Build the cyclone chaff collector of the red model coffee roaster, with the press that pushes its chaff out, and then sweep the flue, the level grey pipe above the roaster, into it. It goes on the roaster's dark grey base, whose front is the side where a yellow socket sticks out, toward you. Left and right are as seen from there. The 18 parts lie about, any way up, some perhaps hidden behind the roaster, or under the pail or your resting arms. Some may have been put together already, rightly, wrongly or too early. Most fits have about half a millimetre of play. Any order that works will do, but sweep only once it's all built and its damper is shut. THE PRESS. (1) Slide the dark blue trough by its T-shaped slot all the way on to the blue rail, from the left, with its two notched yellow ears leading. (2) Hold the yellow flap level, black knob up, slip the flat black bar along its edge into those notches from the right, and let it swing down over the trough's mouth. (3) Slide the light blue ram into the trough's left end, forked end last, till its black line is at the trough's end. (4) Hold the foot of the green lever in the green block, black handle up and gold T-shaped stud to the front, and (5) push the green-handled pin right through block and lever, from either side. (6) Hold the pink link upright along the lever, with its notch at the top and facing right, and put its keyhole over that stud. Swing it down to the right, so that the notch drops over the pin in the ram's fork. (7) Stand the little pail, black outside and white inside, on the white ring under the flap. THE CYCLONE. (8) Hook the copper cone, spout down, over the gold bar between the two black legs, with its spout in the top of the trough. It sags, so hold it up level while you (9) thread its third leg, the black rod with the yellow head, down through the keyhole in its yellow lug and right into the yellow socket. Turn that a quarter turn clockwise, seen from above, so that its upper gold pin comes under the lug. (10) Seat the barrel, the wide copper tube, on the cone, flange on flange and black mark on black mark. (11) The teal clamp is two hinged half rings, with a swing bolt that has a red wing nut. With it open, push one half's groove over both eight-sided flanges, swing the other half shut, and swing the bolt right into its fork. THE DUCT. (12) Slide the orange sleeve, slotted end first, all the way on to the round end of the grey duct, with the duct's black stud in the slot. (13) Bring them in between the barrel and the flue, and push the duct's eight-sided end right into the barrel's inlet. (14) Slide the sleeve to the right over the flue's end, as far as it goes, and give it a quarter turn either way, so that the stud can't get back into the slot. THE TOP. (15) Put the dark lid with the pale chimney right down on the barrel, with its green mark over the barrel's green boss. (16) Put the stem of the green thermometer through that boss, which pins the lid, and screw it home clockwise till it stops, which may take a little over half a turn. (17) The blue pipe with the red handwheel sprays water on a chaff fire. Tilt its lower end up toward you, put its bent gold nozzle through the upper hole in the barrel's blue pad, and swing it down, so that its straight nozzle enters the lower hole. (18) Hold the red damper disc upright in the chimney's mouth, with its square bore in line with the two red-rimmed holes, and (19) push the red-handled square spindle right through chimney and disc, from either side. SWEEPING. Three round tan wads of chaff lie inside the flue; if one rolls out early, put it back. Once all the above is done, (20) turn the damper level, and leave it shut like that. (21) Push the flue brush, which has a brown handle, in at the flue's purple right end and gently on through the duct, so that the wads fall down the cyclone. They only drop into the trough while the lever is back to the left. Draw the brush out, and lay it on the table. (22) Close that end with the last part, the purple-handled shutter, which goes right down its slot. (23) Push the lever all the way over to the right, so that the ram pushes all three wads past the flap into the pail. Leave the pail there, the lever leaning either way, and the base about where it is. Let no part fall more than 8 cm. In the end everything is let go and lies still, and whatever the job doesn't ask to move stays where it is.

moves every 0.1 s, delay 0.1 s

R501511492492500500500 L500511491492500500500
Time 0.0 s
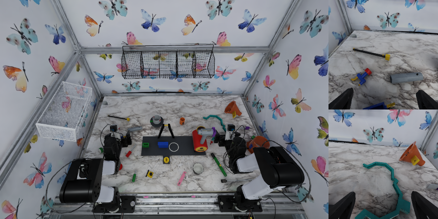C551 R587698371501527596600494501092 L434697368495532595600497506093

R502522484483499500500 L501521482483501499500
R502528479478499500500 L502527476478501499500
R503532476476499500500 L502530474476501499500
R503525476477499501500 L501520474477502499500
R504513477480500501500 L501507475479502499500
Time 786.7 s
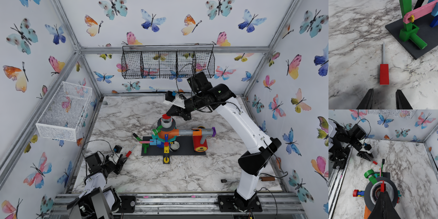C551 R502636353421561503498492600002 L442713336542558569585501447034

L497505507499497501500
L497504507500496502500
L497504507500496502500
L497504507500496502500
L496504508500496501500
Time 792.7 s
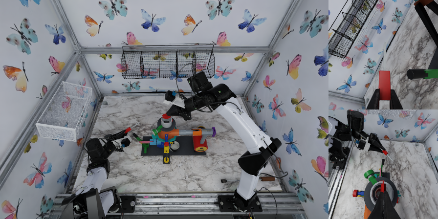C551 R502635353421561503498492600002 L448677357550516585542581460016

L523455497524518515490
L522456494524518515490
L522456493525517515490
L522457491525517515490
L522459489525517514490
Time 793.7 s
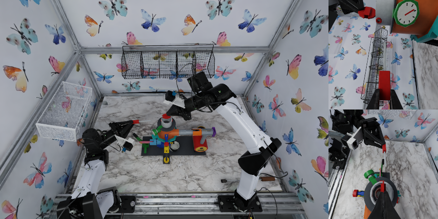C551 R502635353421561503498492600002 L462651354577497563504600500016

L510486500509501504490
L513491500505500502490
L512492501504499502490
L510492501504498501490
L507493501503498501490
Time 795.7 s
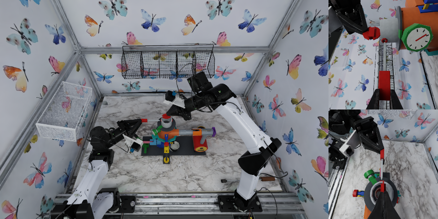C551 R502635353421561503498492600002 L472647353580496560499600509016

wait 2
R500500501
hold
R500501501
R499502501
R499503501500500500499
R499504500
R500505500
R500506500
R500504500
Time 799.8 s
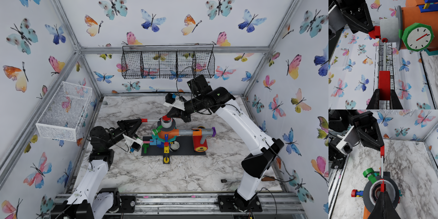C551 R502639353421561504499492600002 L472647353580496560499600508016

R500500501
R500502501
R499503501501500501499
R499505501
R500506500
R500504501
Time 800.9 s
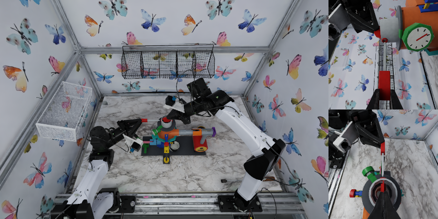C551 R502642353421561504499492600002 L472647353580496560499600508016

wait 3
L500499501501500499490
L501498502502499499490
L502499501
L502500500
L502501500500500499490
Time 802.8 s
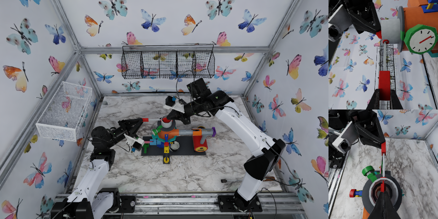C551 R502643353421561504499493600002 L473647354579494560500600510016

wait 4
L501499500
L501498500501500500490
L502498500
L502498501
L502499501
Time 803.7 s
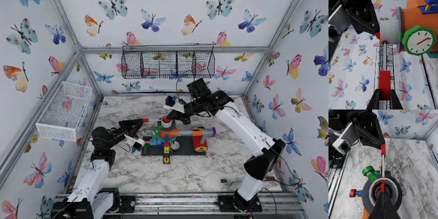C551 R502643353421561504499493600002 L473647354580494560500600509016

L502499502
L503499503
L505500503
L506500503
L506499503
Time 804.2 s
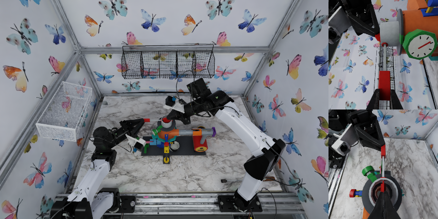C551 R502643353421561504499493600002 L475647354580494560501600509016

L506499503
L507499503
L507499503
L507499503
L507499503
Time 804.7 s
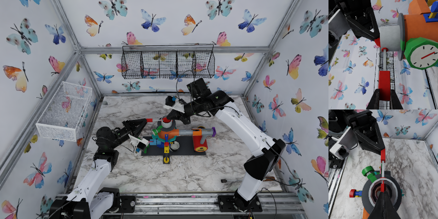C551 R502642353421561504499492600002 L478647354580493560501600509016

L507499503
L507499503
L507499503
L508499503
L508499503
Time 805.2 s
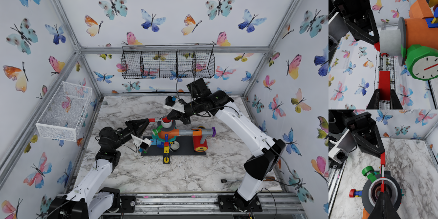C551 R502642353421561504500492600002 L481647354579493560501600510016

L508499503
L508499503
L509499503
L509498503
L509498503
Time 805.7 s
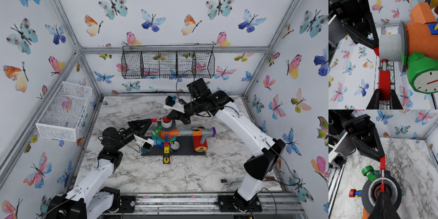C551 R502643353421561504500492600002 L484647354579493561501600510016

L509498502
L508498502
L507498502
L506498503
L507498502501502501490
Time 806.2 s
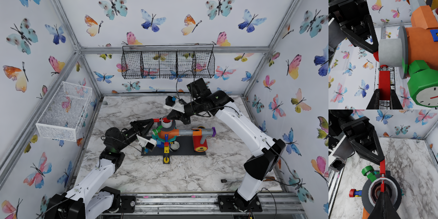C551 R502643353421561504500492600002 L486647353578493562501600510016

L507498502
L507498501
L500500500500500500490
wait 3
R500500499499500500514
R500500499499500500509
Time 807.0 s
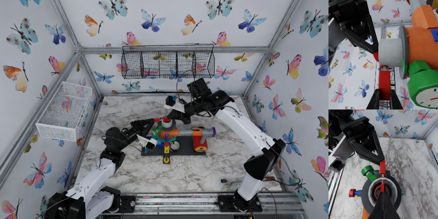C551 R503643353421561505500492600003 L486647354578493562501599510016

R500500499499500500505
hold
R501502500
R501502500
R501503500
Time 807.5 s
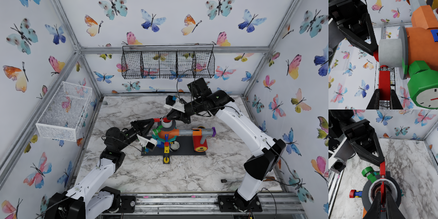C551 R502642353420560505500492600010 L486647354578493562501599510016

R501504500
R501504500
R501504500
R501504500
R501504500
R501503500
R500503500
R500503501
R500502501
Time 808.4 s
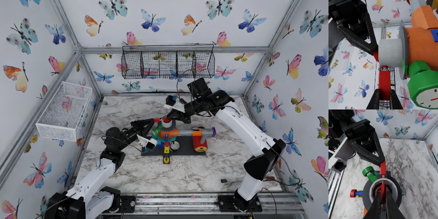C551 R502642353421561504500493600010 L486647354578493562501599510016

R500502501
R500502501
R500502501
R500502501
R500502501
R500502501
R500502501
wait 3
R505498501
R509495500
R511492499
R511490499
R511486499
R508487498
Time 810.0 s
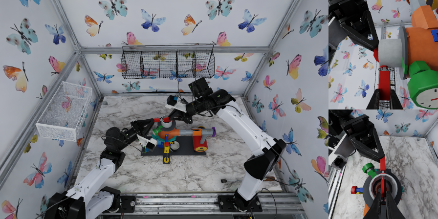C551 R505642353422562504501495600010 L486647354578493562501599510016

R508486497
R508486496502498502500
R508485496502498502500
R507486496502498502500
R505488496501498503500
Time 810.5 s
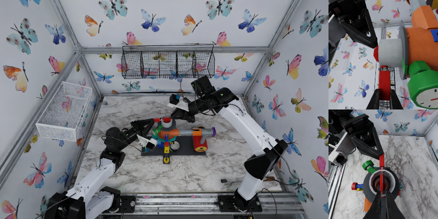C551 R507641354423563505501494600010 L486647354578493562501599510016

R503490496501498503500
R502490496501498503500
R502490495501498503500
R502490496501499503500
R501490496
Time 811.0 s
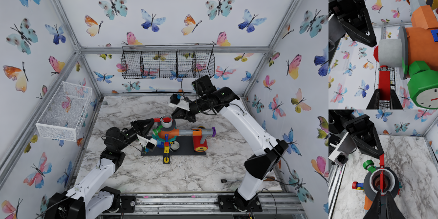C551 R508640353422563504500494600010 L486647354578493562501599510016

R501491496
R501491497
R502492497
R501494498
R501497500
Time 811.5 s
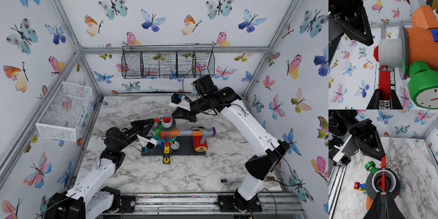C551 R508639352421561504499493600010 L486647354578493562501599510016

hold
R499501502
R499502502
R499501501
R499502501
R499501501
R499501501
R499501501
R499501501
hold
R499501502
R499501501
hold
R500501501 L502499500501502501490
R500502501 L504498500501503501490
R500502501 L505498501501503501490
R500502501 L506498502
R500502501 L506498501
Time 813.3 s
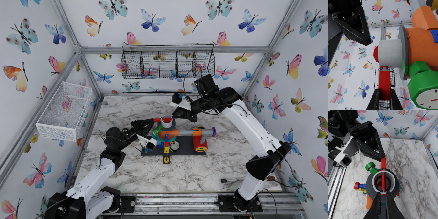C551 R508638352421561504500492600010 L487647354579493561501599510016

R500502501 L506498500
R500502501 L506499500
R500502501 L500500500500500500490
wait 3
L499500501500501501490
L498500502501503501490
L500499501497503501490
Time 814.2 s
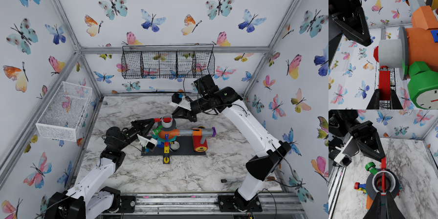C551 R508638352421561504500492600010 L487647354579493561501599511016

L502499500493503501490
L503499500488503501490
L503499499485502500490
L503500499483502500490
L502500499482501500490
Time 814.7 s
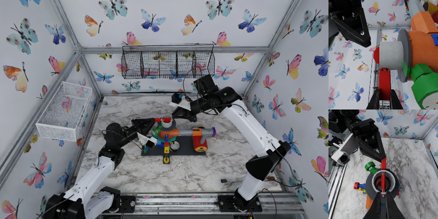C551 R508638353421561504500492600010 L487647354581500559499600500016

L502500499482501500490
L503500499481500499490
L502500499481500499490
L502501499481500499490
L502501499487500499490
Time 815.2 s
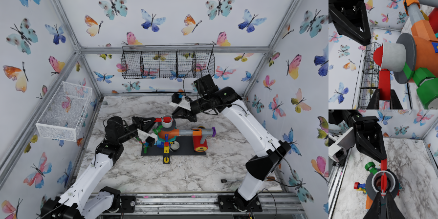C551 R508638353421561504500492600010 L488647354581513558499598479016

L502501499492500499490
L502500500496501499490
L502500500497501499490
L502500500
L502500500
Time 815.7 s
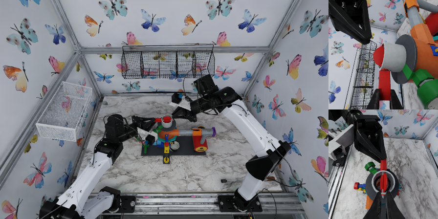C551 R508638353421561504500492600010 L488647354580517557500596471016

L502500500
L502500500
hold
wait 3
L501500500492501501490
L501499500484501501490
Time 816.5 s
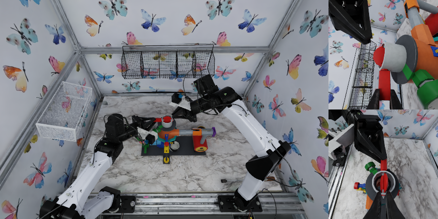C551 R508638353421561504500492600010 L488647354580518557500595469016

L500500500477500501490
L499501499474500500490
L498502498472499499490
L498502497472499499490
L498502497472499499490
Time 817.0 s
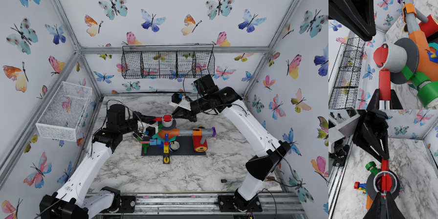C551 R508638353421561504500492600010 L488646355580535549498583444016

L498502497472499499490
L498502497472499499490
L498502497472499499490
L498502497472499499490
L498502497472499499490
